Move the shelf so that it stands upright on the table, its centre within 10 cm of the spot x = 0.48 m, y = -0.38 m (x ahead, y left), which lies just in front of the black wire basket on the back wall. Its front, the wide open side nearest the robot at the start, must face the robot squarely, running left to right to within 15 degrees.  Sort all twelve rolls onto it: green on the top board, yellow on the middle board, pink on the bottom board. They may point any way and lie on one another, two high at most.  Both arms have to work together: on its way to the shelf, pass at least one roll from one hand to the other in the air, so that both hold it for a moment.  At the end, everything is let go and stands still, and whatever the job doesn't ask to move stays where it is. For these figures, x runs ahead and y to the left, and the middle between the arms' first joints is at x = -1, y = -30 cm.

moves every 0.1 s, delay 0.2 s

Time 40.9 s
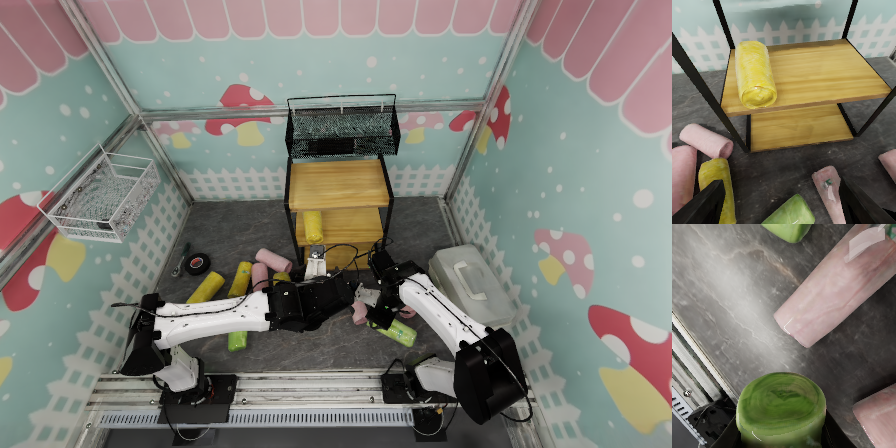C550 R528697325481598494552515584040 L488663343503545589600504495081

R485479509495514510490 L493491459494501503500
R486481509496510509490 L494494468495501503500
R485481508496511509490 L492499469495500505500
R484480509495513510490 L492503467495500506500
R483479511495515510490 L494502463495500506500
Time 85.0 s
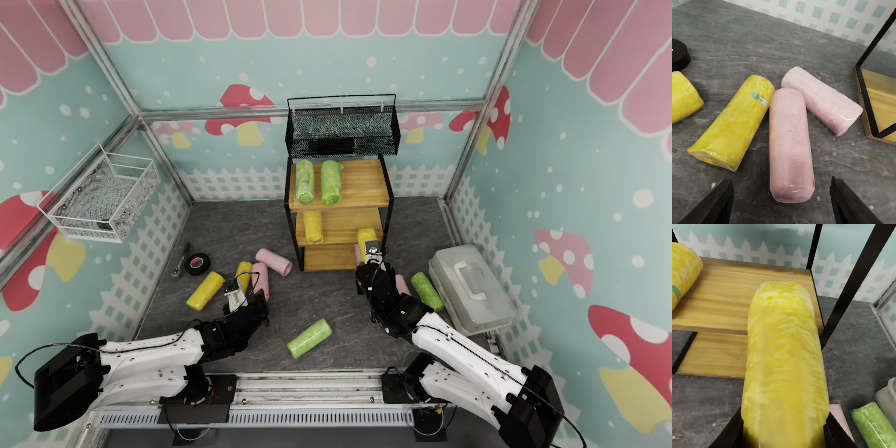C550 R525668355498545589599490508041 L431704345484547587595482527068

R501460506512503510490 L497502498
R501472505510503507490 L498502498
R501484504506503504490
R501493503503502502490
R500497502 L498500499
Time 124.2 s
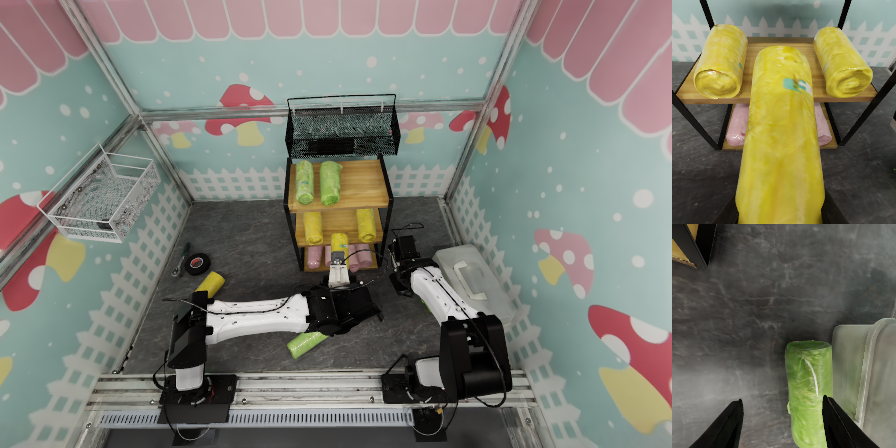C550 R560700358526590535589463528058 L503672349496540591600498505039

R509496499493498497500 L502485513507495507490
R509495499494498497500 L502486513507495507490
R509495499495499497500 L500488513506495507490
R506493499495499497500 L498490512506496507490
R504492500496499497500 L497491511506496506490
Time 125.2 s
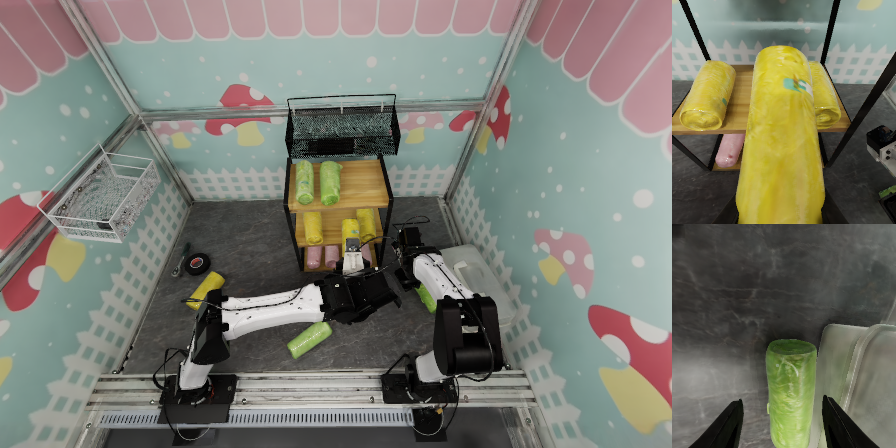C550 R564700361529592527586463534058 L510663354494535593600499506039

R504493496497501498500 L496497506504496505490
R504493495498501498500 L495498506504496505490
R503493496 L495498506504496505490
R503493496 L494499505504496504490
R503494497 L495499505504497504490
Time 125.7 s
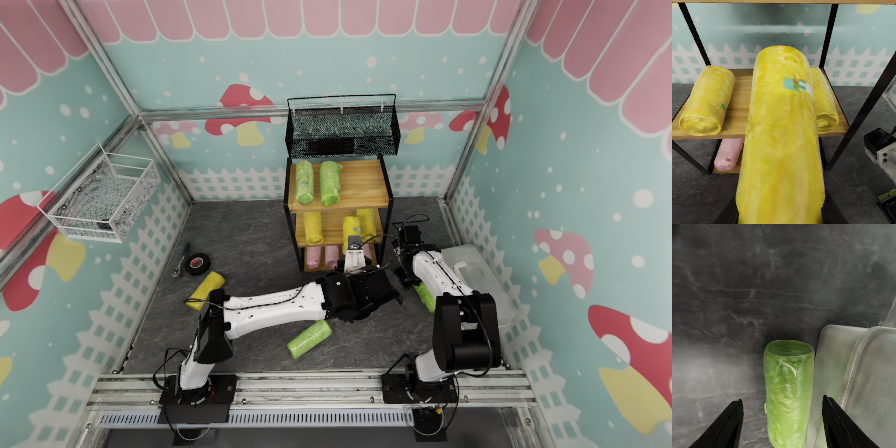C550 R564700361530592525586463535058 L510662355493534594600500507039

R502496498 L497499503503498503490
R501497498 L498499502
R501498499
hold
R500498501
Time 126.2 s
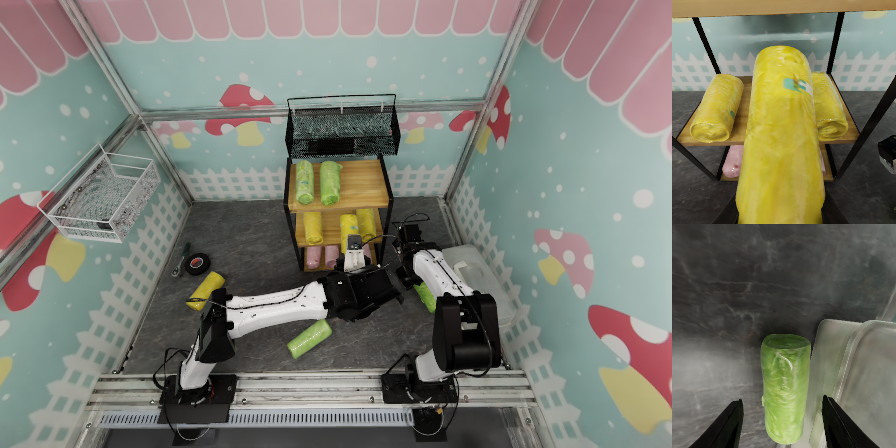C550 R565699360531592523585462536058 L508662356489530595599504510039

R500498501
R500498501
R500498501
R499498501
hold
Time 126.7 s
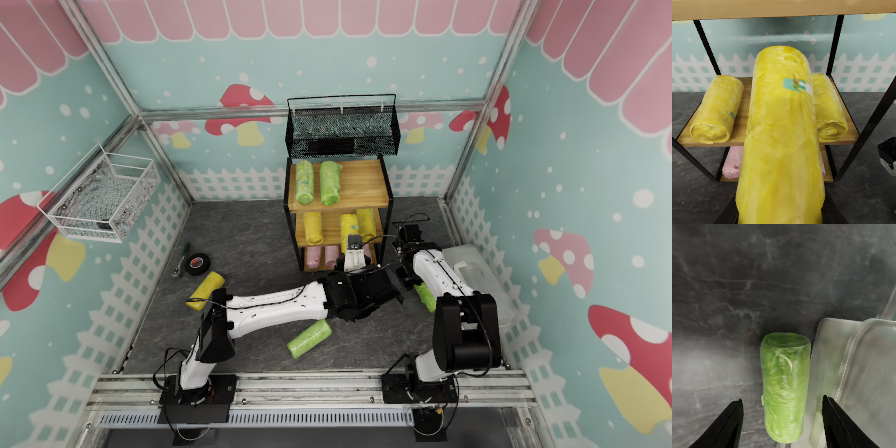C550 R565699360531592523585462535058 L509662356489530595599503510039

hold
L500502499
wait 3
R504513505 L501506513
R509525508500501500500 L502511528
R513538511500502500500 L503515540
R510537505497501500500 L505511531
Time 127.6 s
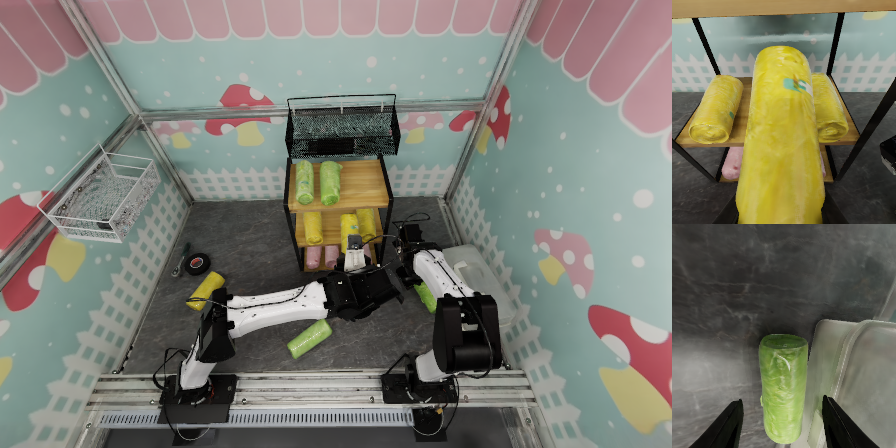C550 R566699361531592525586461534058 L508663357489530595599504511039

R508536504 L509511529499503498490
R507531506 L511511529499505497490
R507532505499500501500 L511511530499505497490
R506532502 L508513535499504498490
R504528500 L507513537499503498490
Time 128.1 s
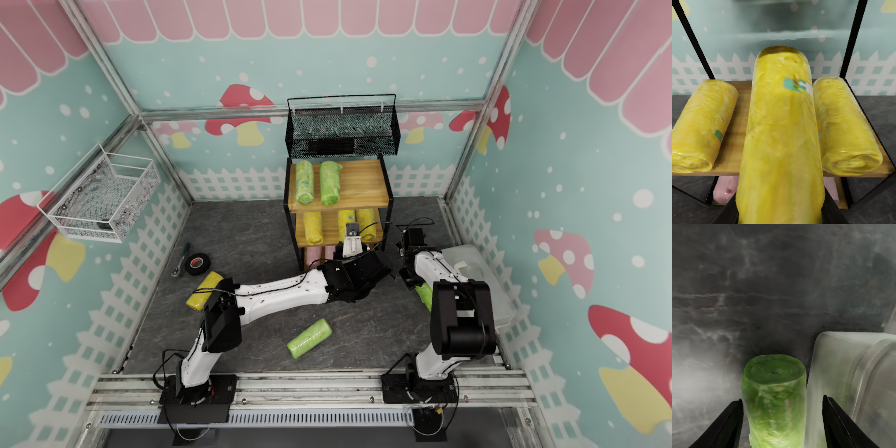C550 R570708365533591525586460531058 L507668371486530594599505513039

R501521499 L509510529500504497490
R499517497497499501500 L511505522500504496490
R498514495497498502500 L513496511501505495490
R498514494496499502500 L513492505501504495490
R498514494496499502460 L512492502501504495490
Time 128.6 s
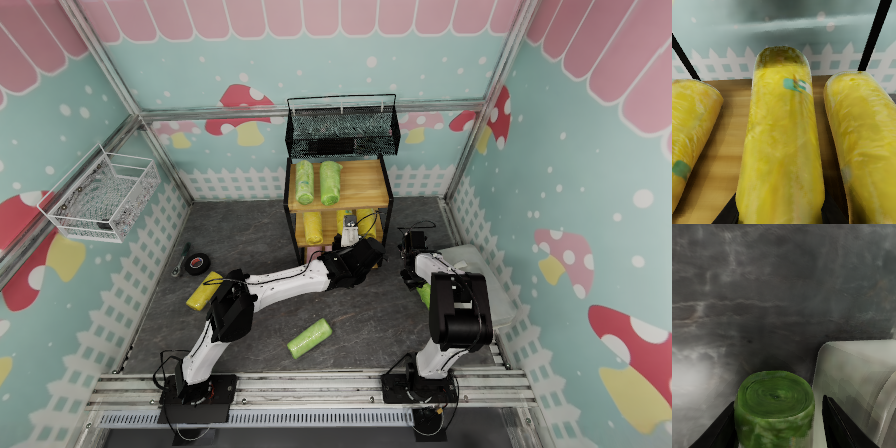C550 R572712367534591526586459530058 L506675384485531594599508513039

R498514493496499502460 L510492502501503495490
R498513493496499501460 L510492501501503495490
R499511493496499501461 L509493501501503496490
R499510493496500501461 L508493501500503496490
R499509493496500501461 L506494501500502497490
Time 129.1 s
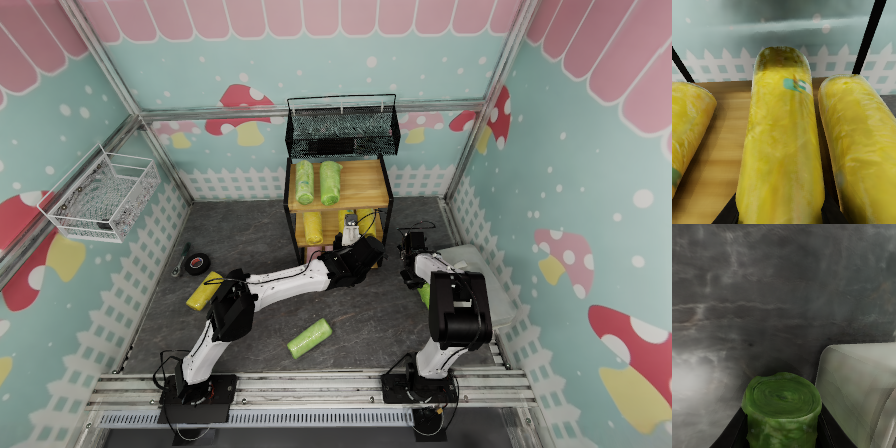C550 R572714367533591526586459531040 L507675384488531594599506511039

R499508493497500501490 L504495500500501498521
R499508493497500501490 L502499500500500499521
R499508493496500501490 L500501500500500500519
R499508493496500501490 L499503499
R499508493496500501490 L499504499
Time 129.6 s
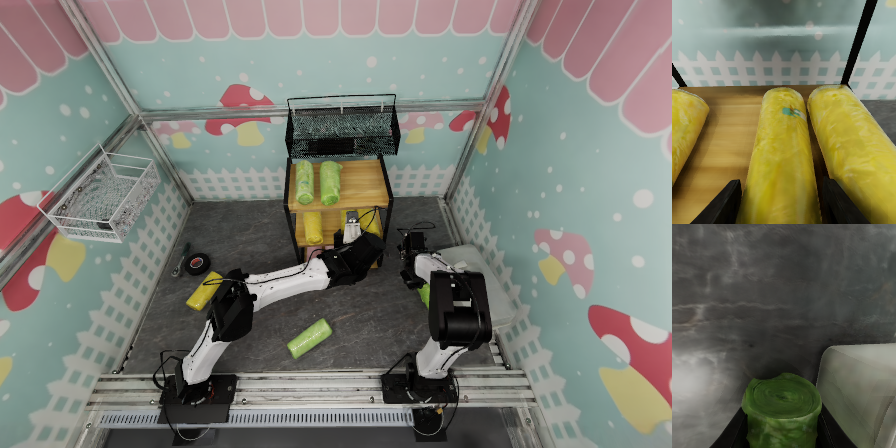C550 R572714367533591526586459531040 L509672385490531595600502510058

R499508492496500501490 L499505499
R493505491496500501490 L499502493
R487502490496500501490 L499499486
R485489488496500501490 L499495478
R484475486496500502490 L498491470
R483462486497501502490 L497485465
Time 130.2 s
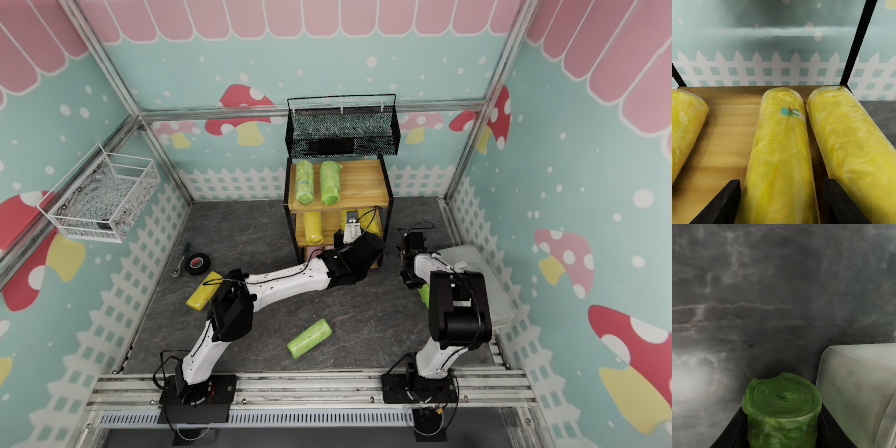C550 R571714367534590526585458531040 L509673383491531594600502509058

R485451489 L494478464
R484458488502506505490 L489470470501499498500
R483469484502511509490 L485465476500500496500
R479481478501516513490 L481461478499502494500
R476484478500518515490 L482461476497504493500
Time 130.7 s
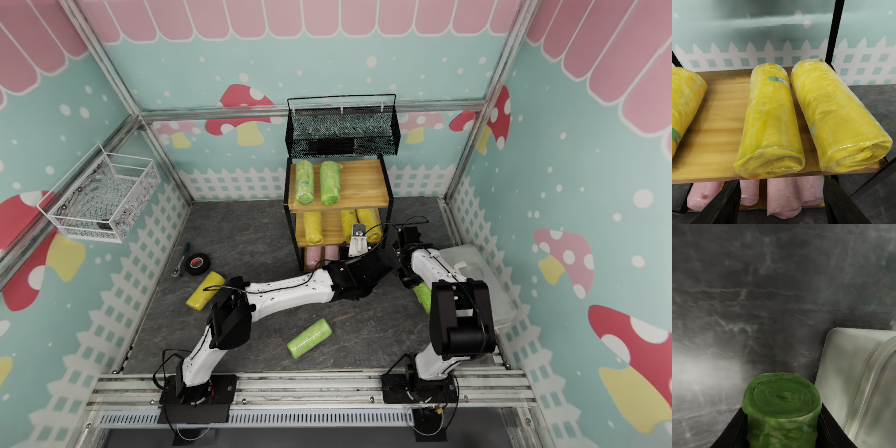C550 R566705362531593521587464533040 L512673372493533594600505506058

R472482480501520517490 L482463470495507492523
R469478481502521518490 L483466466494509491523
R466474483502522518490 L482470459493511491513
R463470486502522519490 L480472458492512490500
R461466489502523519490 L478476456491513490500
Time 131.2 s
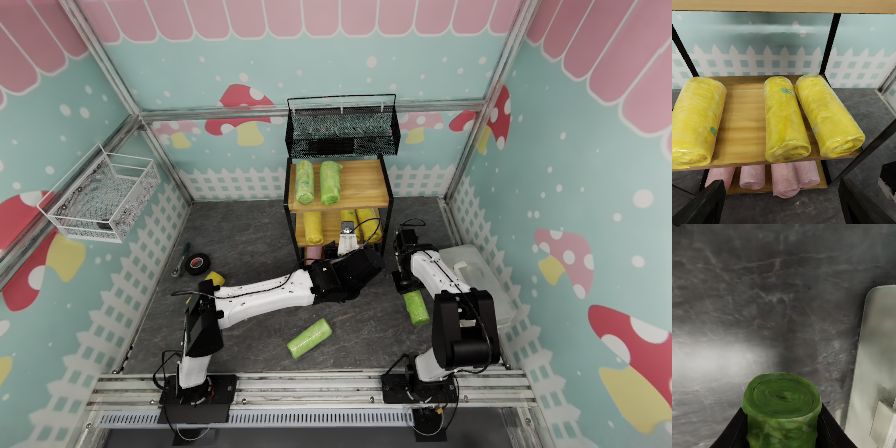C550 R558704354517598512597481515040 L507662364501537593600497500081

R460464490502523519490 L476479456490513490500
R470469493502518515490 L482485467492510492500
R469467494501518515490 L482489467492510493500
R466465494501519515490 L480494465491511493500
R469466496502515513490 L481497469492509495500
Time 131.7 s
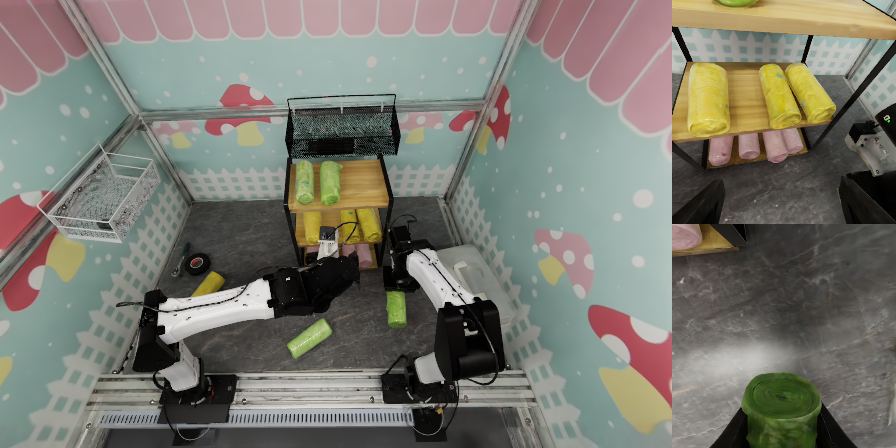C550 R546697350500600509600501493040 L501654350519544588598485486081

R467463497502516514490 L480493468493510493500
R467461498501517515490 L479492468493510492500
R468462499501515513490 L480497470493509493500
R466460500501516514490 L482494470493509492500
R465459499501517514490 L482495470492509492500
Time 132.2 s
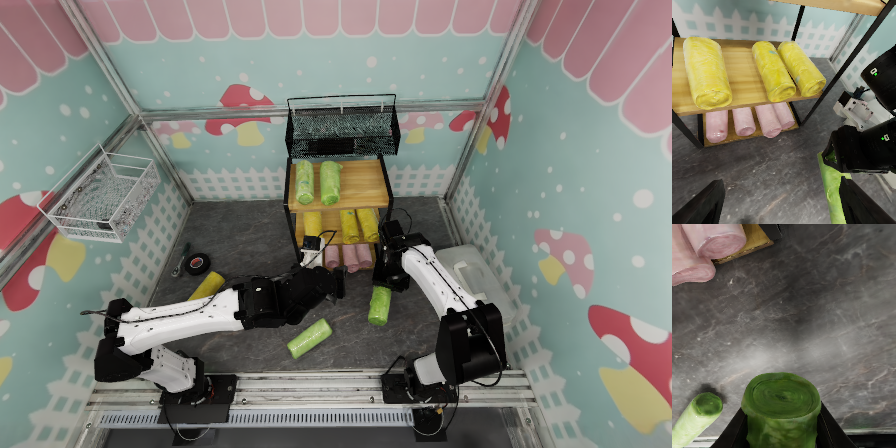C550 R535689349486599508596515475040 L494655339532551580595478477081

R467461499501516514490 L482499472492509494500
R466460500500516514490 L481499473492509494500
R466459501500517515490 L481500474493509494500
R468460502500515514490 L482502475493508495500
R469463503499515513490 L484501477494508496500
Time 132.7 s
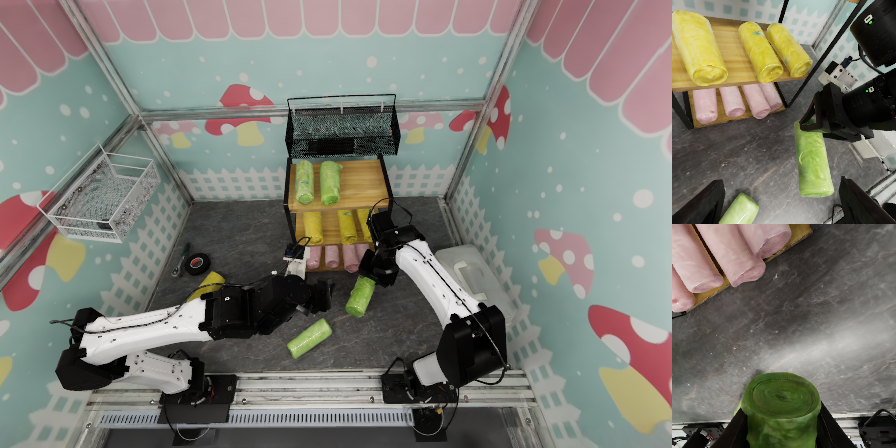C550 R522677350472595512586530458040 L488654330545554571589467469081

R472467502499514512490 L487500481494507496500
R474469502499513511490 L488501483495506497500
R478470502500511510490 L489502485495506498500
R484475502501508508490 L491501488496504498500
R486478501501507507490 L491501489497504498500
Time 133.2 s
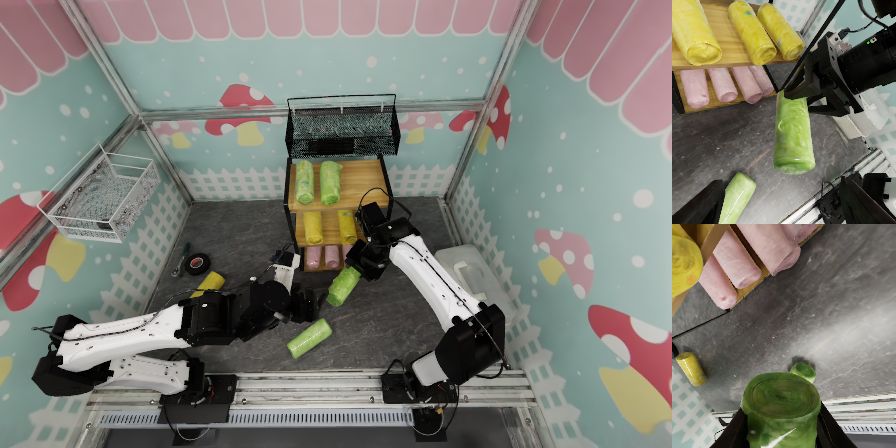C550 R513670351464592514576538447040 L485654324552555565585462464081

R487479500502506507490 L491501491497503498500
R486478501502506508490 L491500491498503498500
R486477503503506508490 L491498492498502498500
R486476504504506508490 L491499492498502498500
R485475504505505508490 L491499492498502498500
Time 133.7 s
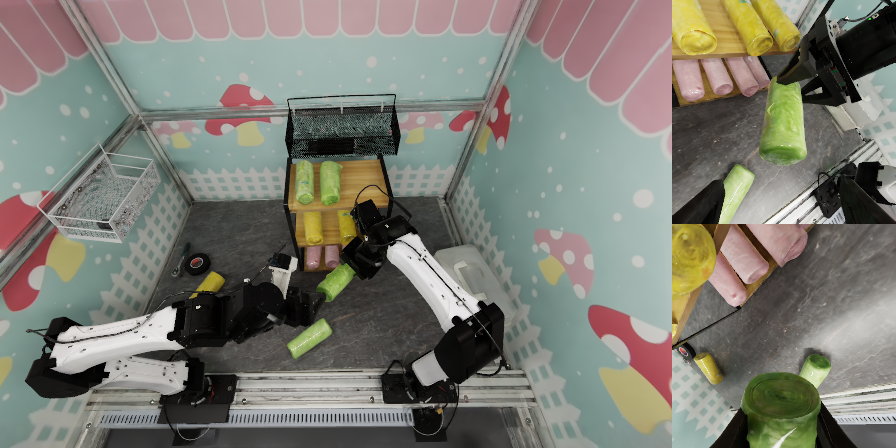C550 R510667351460591514569540439040 L483655322555556562584460462081

R485475504505505508490 L491500491498503499500
R488477504505504507490 L492500492498502499500
R490478504505503506490 L493500493
R492479503505502505490 L494500494
R493480503505501505490 L494500495
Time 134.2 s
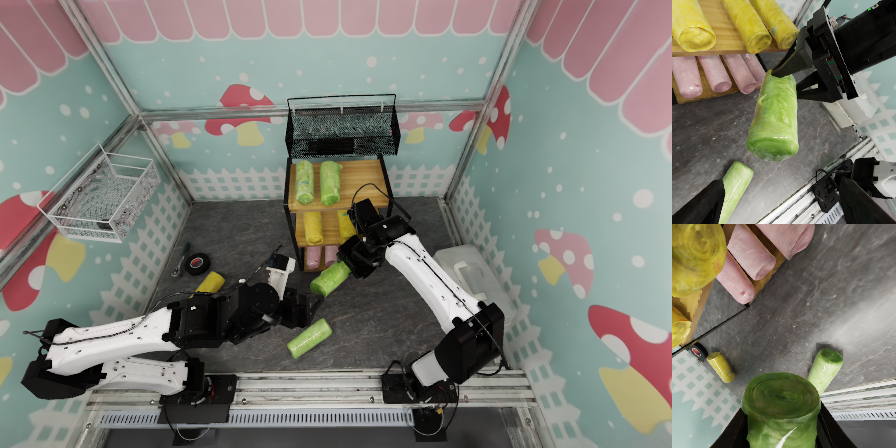C550 R507666351458589516564542436040 L483655321556557560583459462081

R493480503505500504490 L494500495
R494481503505500504490 L494499496
R495484502505500503490 L496499497
R497491500503500502490 L498500499
R499494499
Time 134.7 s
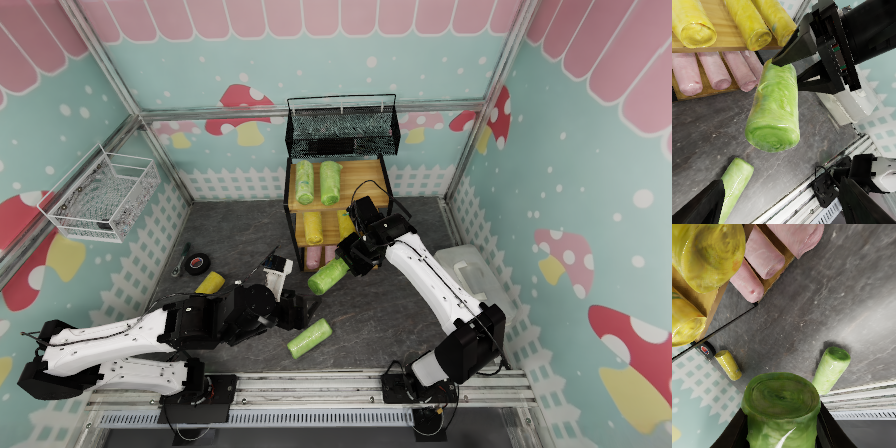C550 R506662352455587519562546437040 L481654320557557559582457462081

R501495499
R501495499
R501496500
R501498500
hold
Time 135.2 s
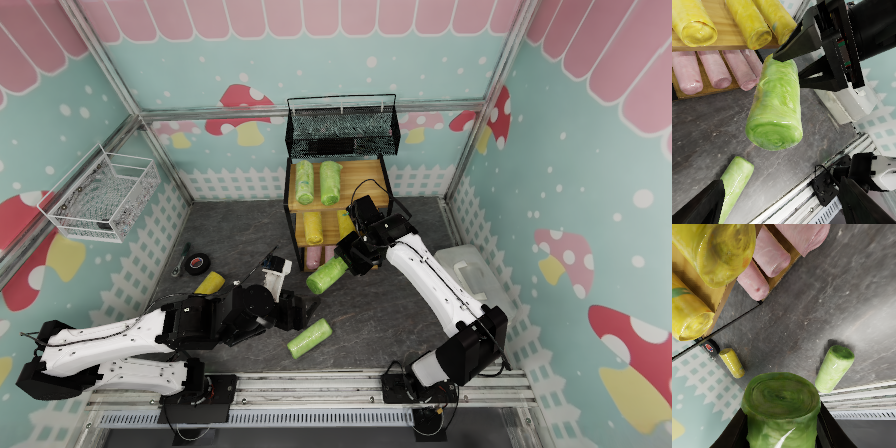C550 R505661352454587520562547437040 L481655320557557559582458462081

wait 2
L502507502500502499500
L504515503500503499500
L513518513500504498500
L522512525501504497500
L527504528502504495500
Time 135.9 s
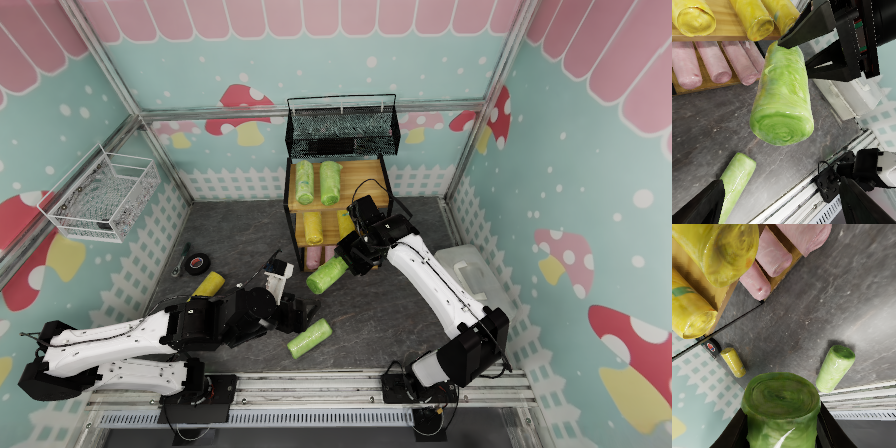C550 R505661352454587520562547437040 L481661320557560557582459461081

L531505526502505496500
L530504524502505496500
L526500521502504496500
L521496517503503496500
L516490510503503496500
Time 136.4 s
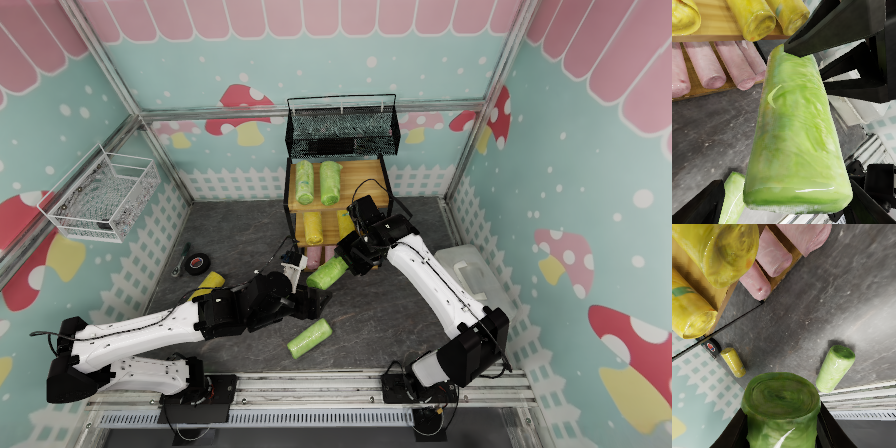C550 R505661352454587520562547437040 L488667330558560555582458461081

L512486507504502495500
L509486506503501496500
L507486506503501496500
L507487506503501497460
L507487506503500497460
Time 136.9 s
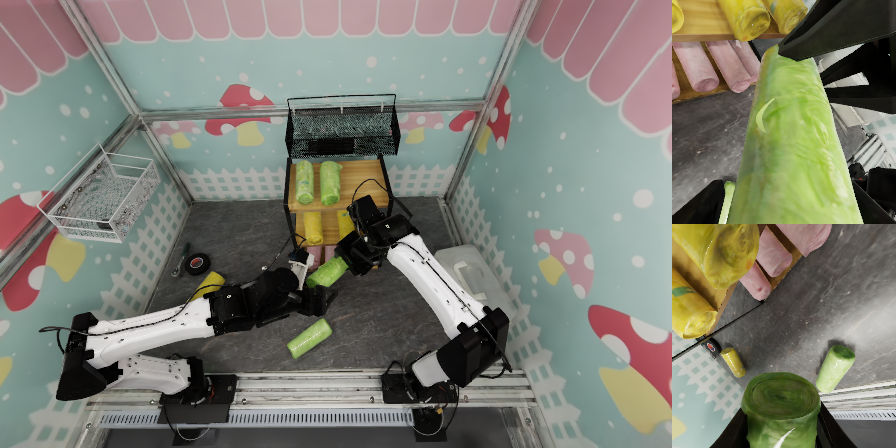C550 R505661352454587520562547437040 L491668331559560554580457459081

L506489506503500497460
R501502498 L502493505502499498460
R500502498 L502493504502499498462
R500502498 L502494504502499498462
R500502498 L502494504502499498462
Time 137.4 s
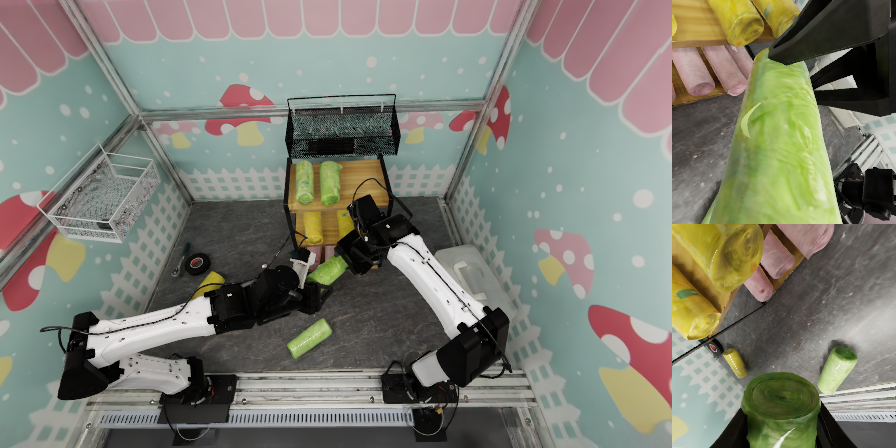C550 R505660352454586521561548437040 L492666332561559554579456458039

R500502497 L502494503
R500502497 L502494503
R500502497 L501494503
R500502497 L501494503
R500502497 L501494502
R500502497 L501494502
R500502497498500500537 L501495502
R500502497498500500537 L501495502
R500502497498500500531 L501495502
L498505497
R501500503 L496509496497501503490
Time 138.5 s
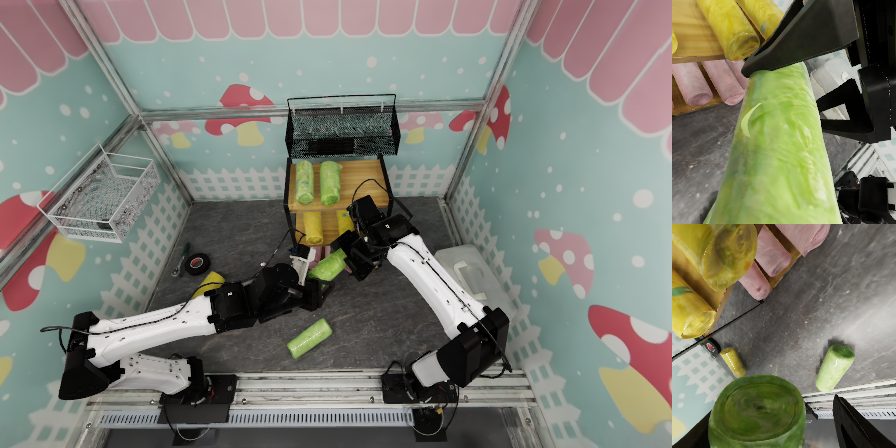C550 R505661351454587520562547437076 L493663334563554556578454457039

R501500503 L496509496497500503490
R501500503 L496509496497501503490
R504494501 L493508493497501503490
R507488500 L490506489497500503490
R513475496 L484503481498500503490
R518465493 L478499475498500502490
R521463491 L476499472498500502490
R524470490507495497500 L481506480497500503490
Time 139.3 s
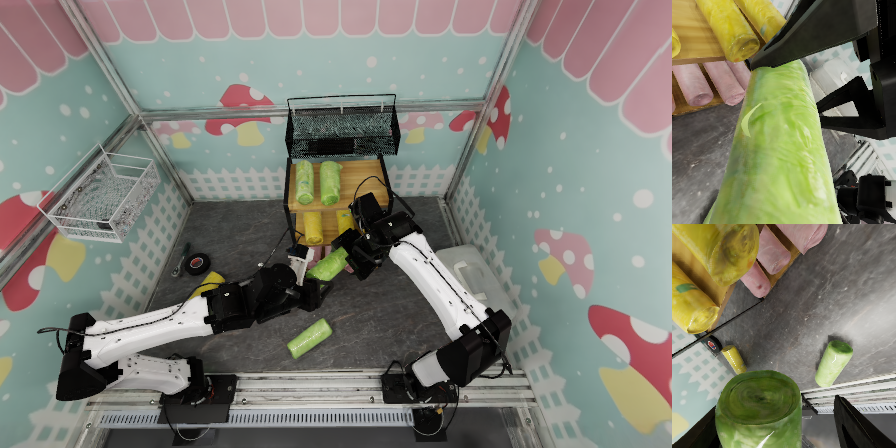C550 R508655351454586520561547436076 L491661331563554557578455457039

R526477489513491495500 L488514488497500505490
R528484489519488492500 L494515494499498507490
R530484491524487491500 L498511496501496507490
R530492494525486489500 L503502498505493508490
R530498500526487488500 L508493502508491508490
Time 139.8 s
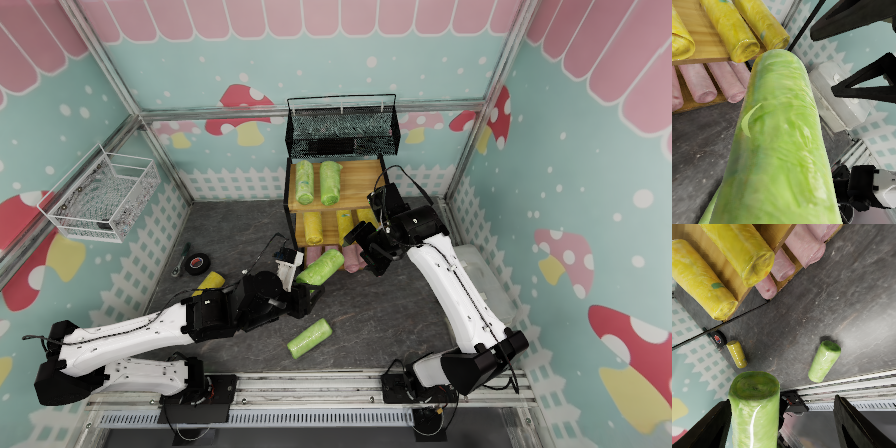C550 R516645346454585528567553449076 L487658327562552559579455457039

R527504505527487487500 L511483509511489508490
R526506508528488486500 L510478514513487508490
R524506510529488485500 L510476520515485510490
R523507512529489485500 L510476522516484512490
R516502514524492489500 L505486516512488511490
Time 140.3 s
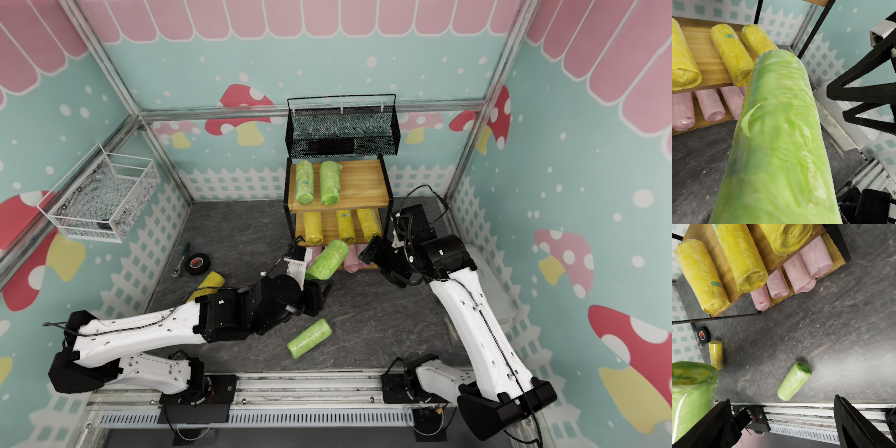C550 R527649341460582542581553474076 L494649331551546573586465462039

R515504515523493488500 L504487517511488512490
R515505516523493488500 L505486519511488513490
R515506514521495489500 L508486518510489512490
R516506514522495488500 L508486520510489512490
R515507516524495487500 L506486522510488514490
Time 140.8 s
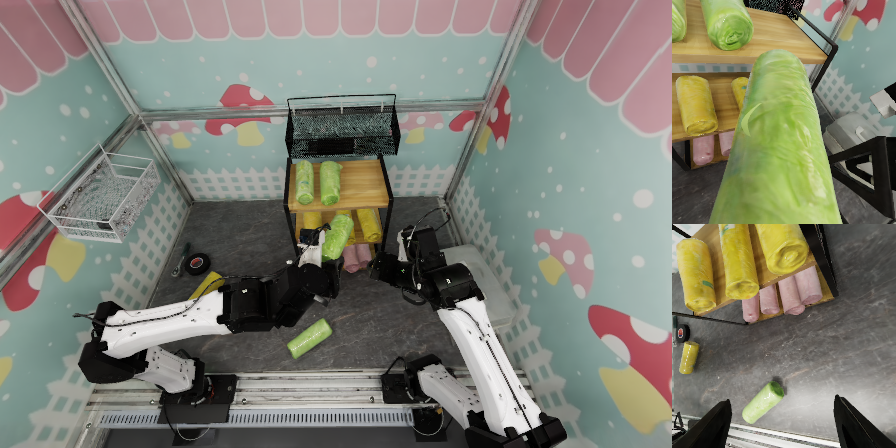C550 R532656341466577554589545492076 L500637339536536586593476471039

R514507516521496488500 L505488520509489513490
R515508516522496486500 L504487524509487514490
R515507518523496485500 L503489525508487515490
R513506517521497487500 L503492521507489513490
R513504517521497486500 L501496519506490513490
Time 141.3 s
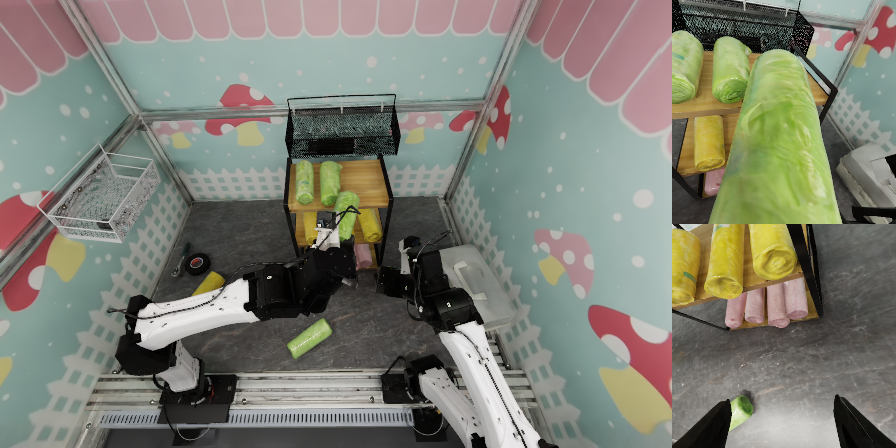C550 R537665341472571564595531507076 L505627348521526594597485482039

R512501519521498487500 L499499516504490514490
R512503518520498487500 L501498516504491512490
R511499516516500490500 L500503512502493511490
R510494516516500491500 L499509508501495512490
R508492515515500492500 L500509506500496511490
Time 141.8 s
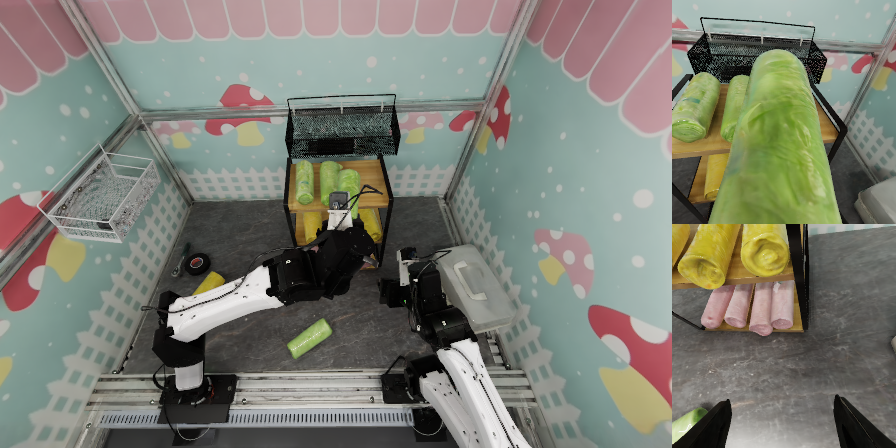C550 R540672343478565573598516516076 L506620355508519598599492493039

R508495514514501492500 L501509505500497510490
R508496513513501493500 L502510506500497509490
R508495512513501493500 L502511506500497509490
R507495512513501493500 L503511506500497509490
R507494512512501494500 L503511505500497508490
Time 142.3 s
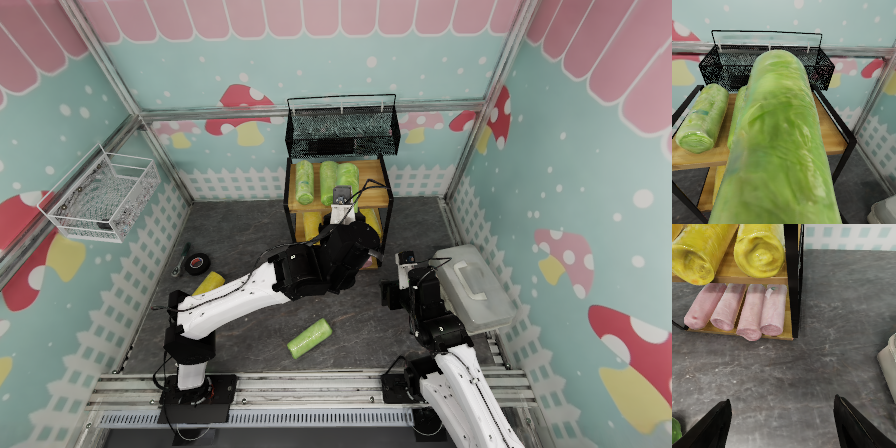C550 R541675344482560578598506519076 L506618357504517598600495497039

R506491511511502496500 L502512503499498508490
R505489510510502497500 L502512502498499507490
R504487509509502498500 L502513501498499507490
R503489508508502499500 L502514501498500507490
R503490507507502500500 L502516501498500507490
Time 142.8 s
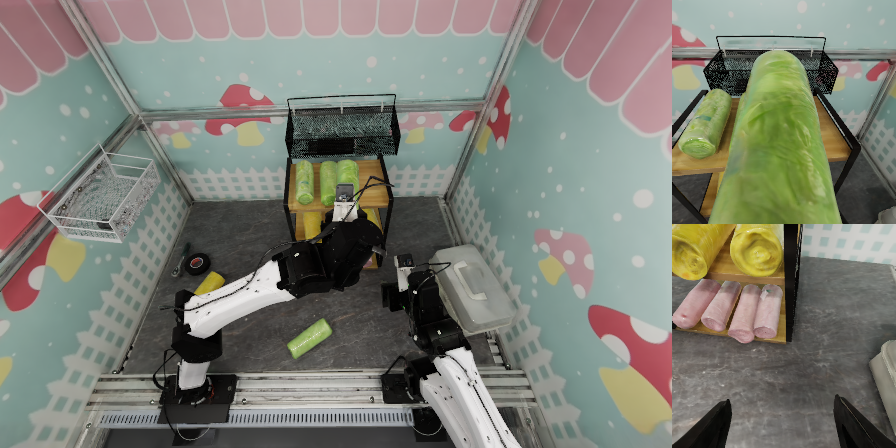C550 R542676345484557580598500519076 L506617358501516599600496499039

R503490507507502500500 L503516501498500507490
R503491506506502500500 L503515501498500507490
R501493504504501500500 L502512501498500505490
R501496503 L502509500499500504490
L501504500
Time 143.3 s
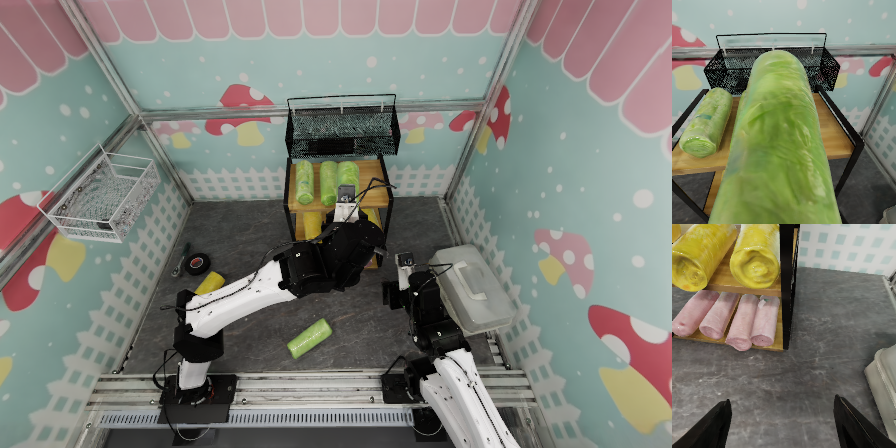C550 R543674347485553583598499518076 L506619358501517599600500499039

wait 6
R499502499
R499502499
hold
hold
R497501498499498500500 L502503514
R496501497499496500500 L504507528
R494501497499495500500 L507512540
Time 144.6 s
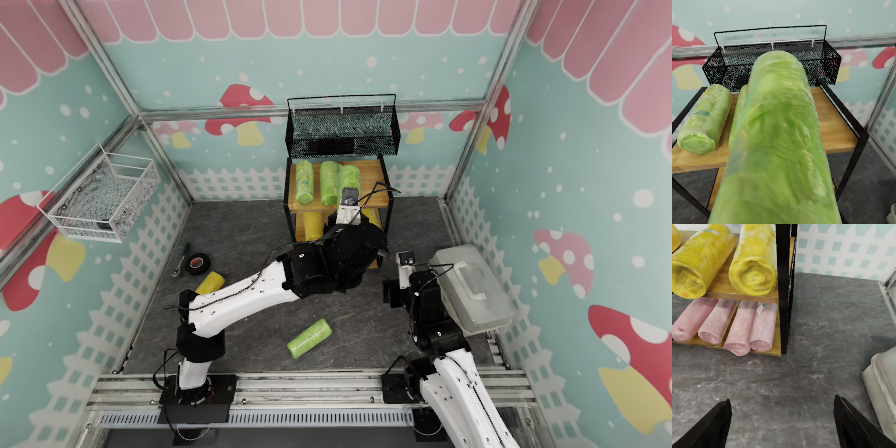C550 R543673347486552584598499517076 L506621359500517598600503499039

R492500496499493500500 L511518545
R490500495500492500500 L515520543499503500490
R490499495500492500500 L515515535499505498490
R488499494500490500500 L514509532500505497490
R486499493500488501500 L511504531501505496490
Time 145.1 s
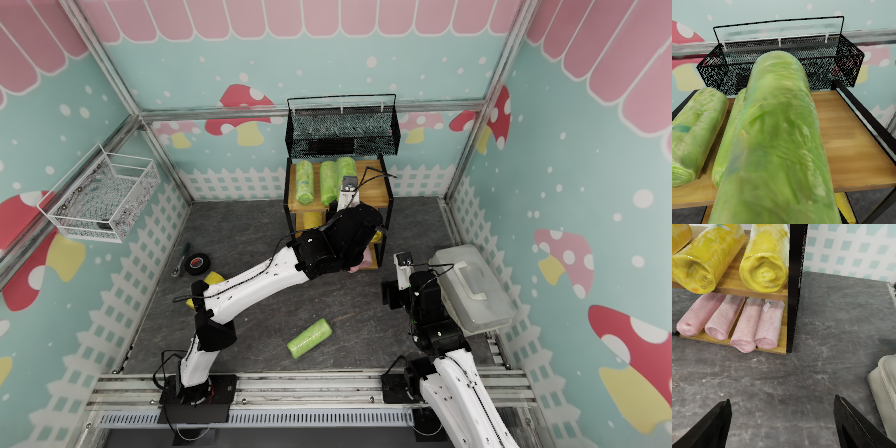C550 R542674347482552583597498523076 L506628375495518598600506504039

R483499492500485501500 L509500526501505495490
R482499491500484501500 L508500521501505496490
R480499490501482501500 L509498511501505496490
R478500490501481501500 L509495504501504496490
R477501490500479501500 L509493500501504496490
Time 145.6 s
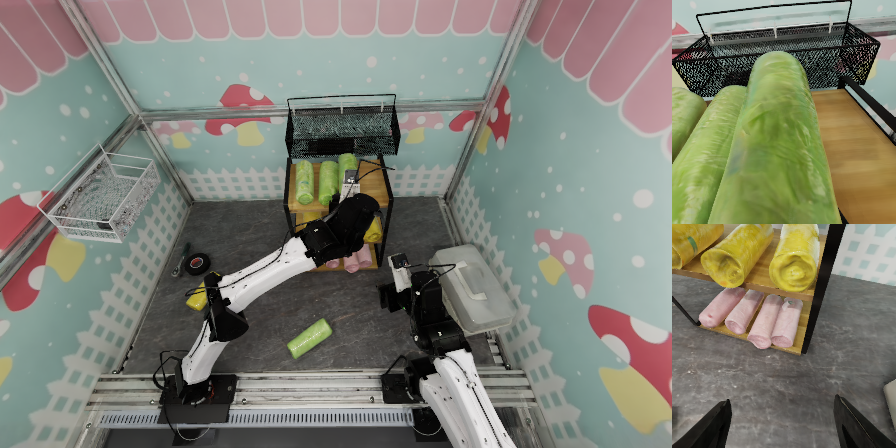C550 R537674345471553580593499535076 L507633386495519598600506504039

R476502489500478501500 L507493500501504496490
R476504490500477501500 L507495499501504497521
R474504489500477501500 L507496499500504497521
R474504489501476502500 L505494493500503497519
R474503489501475502500 L503493486
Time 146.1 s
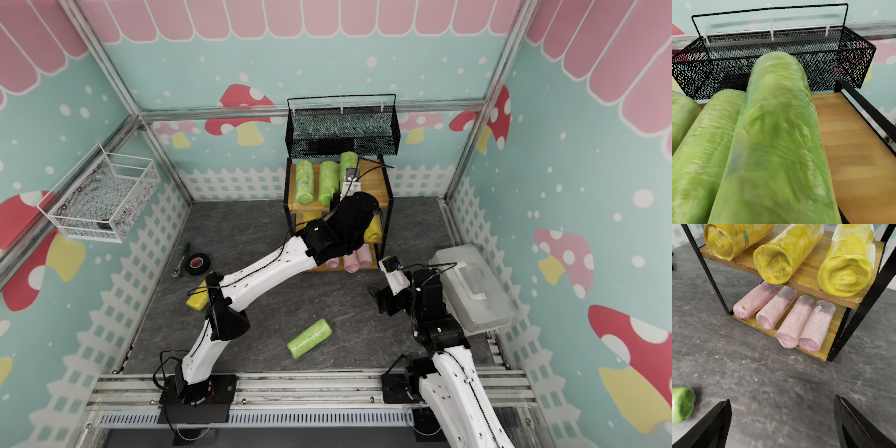C550 R530675343452553570582499557076 L508632387498518598600504502057

R476502490502477502500 L501488473
R477501490502478502500 L498483462
R479499491503480502500 L495479455
R479499491503479503500 L476485462499499501500
R479499491503479503500 L458495473499497503500
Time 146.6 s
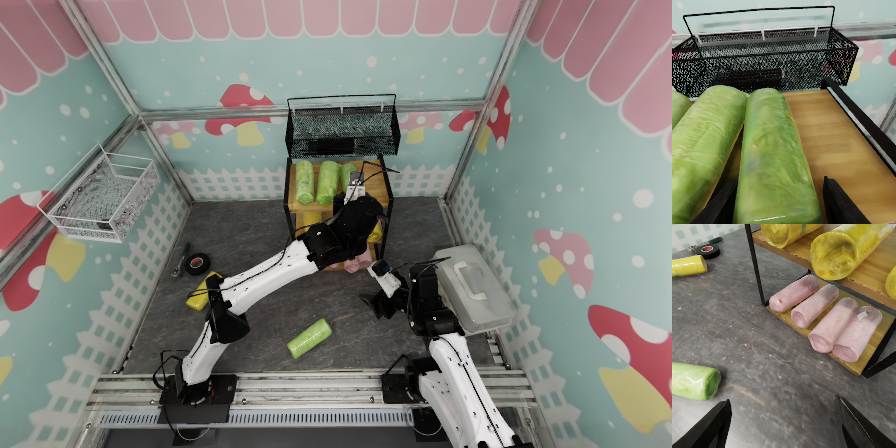C550 R524679340437554555566501575076 L512631379502518598600504498058

R482497492504482503500 L456500484499496503500
R482496492504481503500 L456499489500496501500
R481496493504481503500 L458501490499497502500
R482495493504482504500 L460506490498497504500
R481493493505481504500 L458506489497498505522
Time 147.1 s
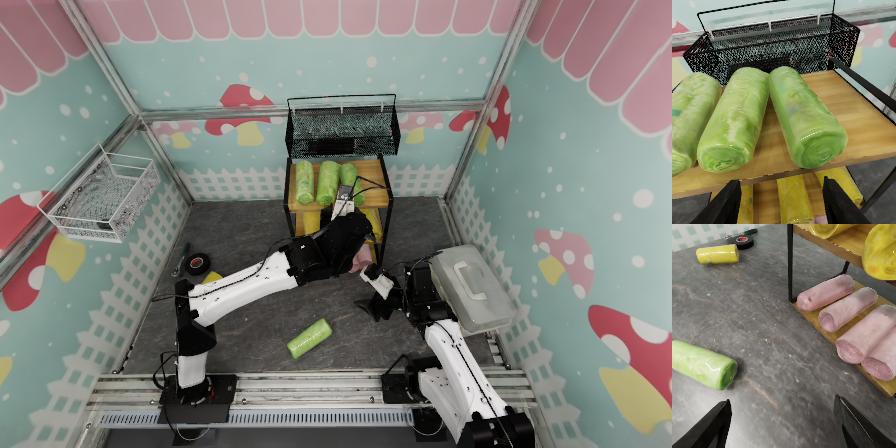C550 R519683339427555541550502586076 L500634371500522598599512497058

R481493493505480504500 L457508488496499506522
R481492493505481504500 L457511487495499507512
R482493493504481504500 L457513487494500508500
R483495491504481504500 L456517486492501510500
R483495491503481504500 L456521486491501511500
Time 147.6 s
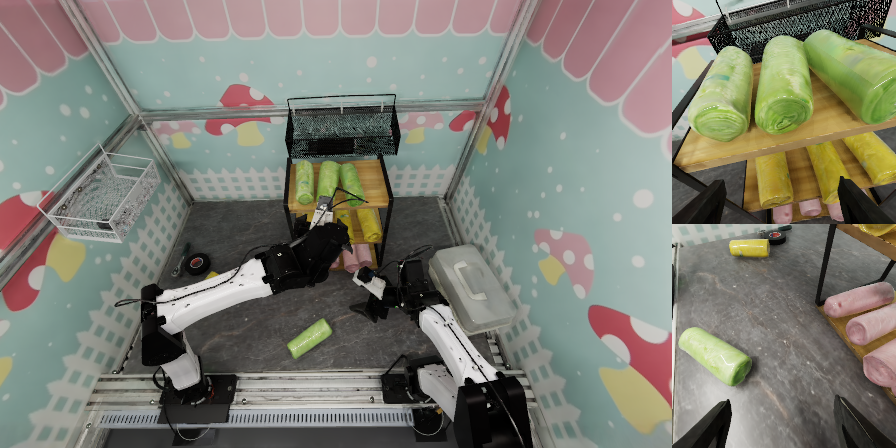C550 R514686338420554526533502594076 L487638367497526596598520497080

R484497490502481504500 L455523486490501512500
R484498489501481504500 L455524485489502512500
R484499488500482505500 L455526484489502512500
R485499487500482505500 L454527483488503512500
R485499487500482505500 L454527483488503512500
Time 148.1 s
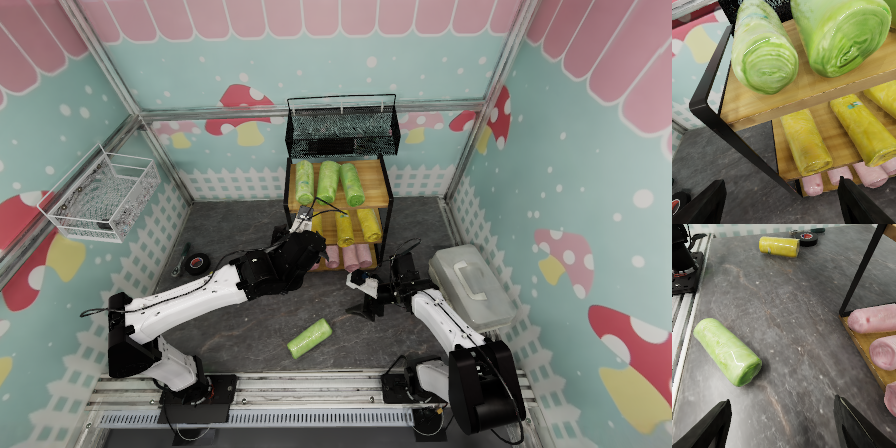C550 R509689337416554512514500599076 L471646363495536593595531493080

R486498488499482504500 L454528483487503511500
R489496489499487504500 L467521486490503509500
R490496488498487504500 L467522486489503508500
R490497487498487505500 L465524485488504508500
R488499487497485504500 L457529483487504508500
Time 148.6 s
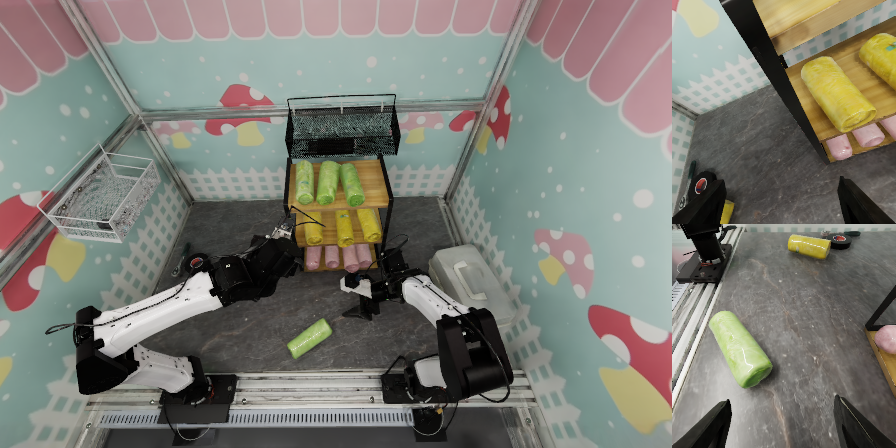C550 R506691336415553499497498600076 L458653359494547588591539486080

R490498488497488504500 L466522485490503507500
R490497487497488504500 L468522484490505505500
R491497487496488504500 L467525484489505505500
R489499487496487504500 L459530483487505505500
R492497488495490504500 L469521485490505504500
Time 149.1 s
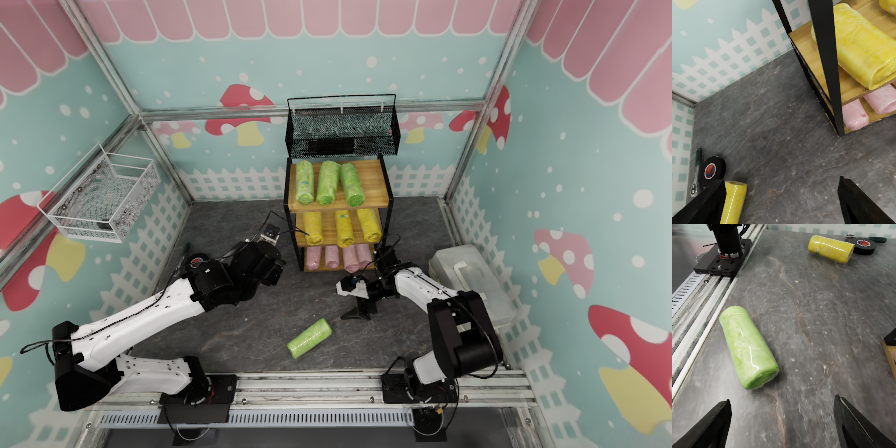C550 R503694335416553488483497599076 L445662355493557582588542479080

R492497487495490504500 L471522485490506503500
R492497487495489504500 L470526484489507502500
R490498487495488504500 L463532482488507501500
R492497487494491504500 L474523484491506500500
R493496486494491504500 L477522484492508499500
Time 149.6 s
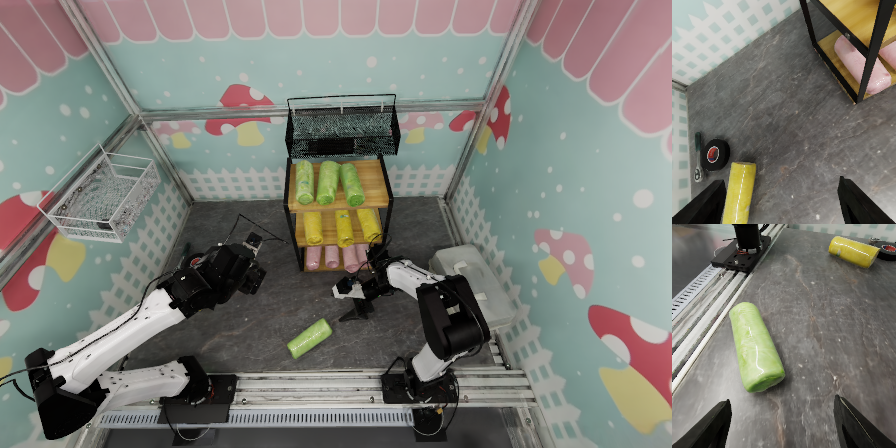C550 R500697334418553477471496596076 L430669352494566575587540472080

R493496487494491503500 L476525484492509498500
R492497487494489503500 L467531483491508497500
R494496487493492503500 L479521486494508497500
R495497486493492502500 L485519487496510495500
R495497486493492502500 L483522487497511493500
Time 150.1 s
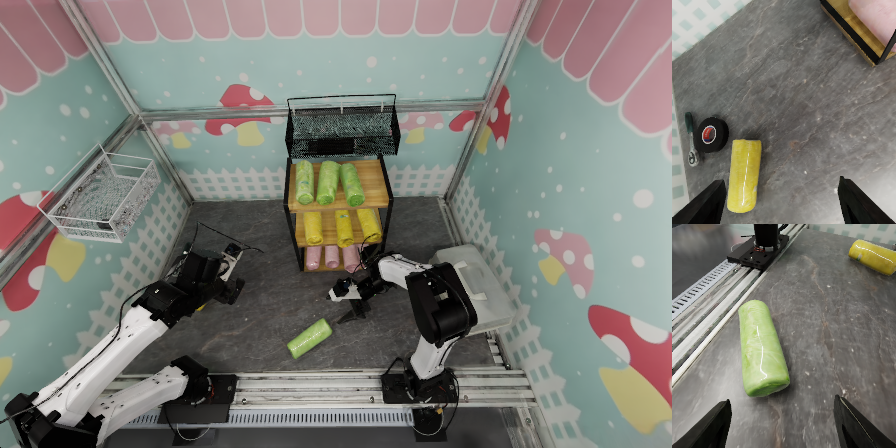C550 R498699333421553469460495592076 L416678347497572569588535467080

R493497486493491502500 L474527486497509492500
R494498486493491502500 L474527485500510491500
R495498486493492501500 L480525487503513490500
R495498486492492501500 L484523488505514490500
R496498486492493501500 L486521490509514490500
